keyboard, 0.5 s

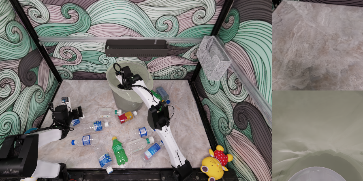R -89 756 670, -35 81 46, 78 -2 62, 48. L -405 769 507, -16 46 88, 98 1 17, 94. Camera 881, 1 76 65, 100 -1 0

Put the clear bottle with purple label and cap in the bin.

R> f1 w1 x43
